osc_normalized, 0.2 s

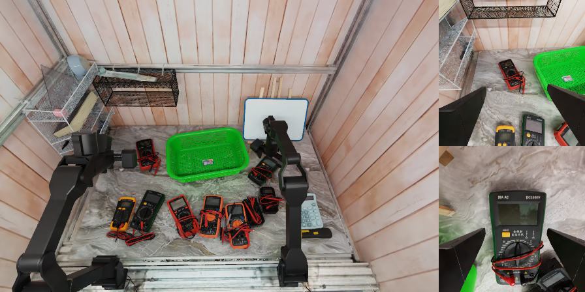R 468 -301 58, 2 -6 -100, -68 -74 3, 85. L 350 299 292, 78 0 -63, -2 -100 -1, 86. Camera -116 -59 907, 63 -1 -78, -1 -100 0

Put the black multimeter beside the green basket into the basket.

[-0.005, 0.002, -0.045, 0.000, 0.000, 0.000, -0.99, 0.000, 0.000, 0.000, 0.000, 0.000, 0.000, -1.00]
